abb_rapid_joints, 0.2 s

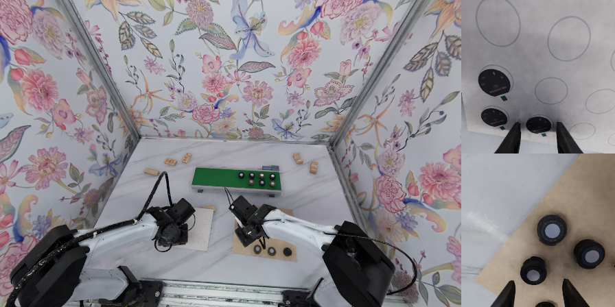R joints 48 94 53 -39 2 10, 205 -79 37, 13 13 -98, 62 -78 -2, 47. L joints -37 82 36 -41 -4 -46, 178 189 18, 10 2 -100, 18 -98 0, 37. Camera -44 -36 809, 65 4 -76, 6 -100 -1
T_ROB_R: MoveAbsJ [47.8,93.9,52.5,-38.6,1.8,9.7], vmax, fine, tool0;
T_ROB_R: g_MoveTo 46.6;
T_ROB_L: MoveAbsJ [-36.8,81.7,36.5,-41.2,-3.6,-46.2], vmax, fine, tool0;
T_ROB_L: g_MoveTo 36.8;

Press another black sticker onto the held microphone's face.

T_ROB_R: MoveAbsJ [48.7,98.0,54.5,-38.8,1.9,9.0], vmax, fine, tool0;
T_ROB_R: g_MoveTo 46.8;
T_ROB_L: MoveAbsJ [-36.8,81.7,36.4,-41.1,-3.6,-46.2], vmax, fine, tool0;
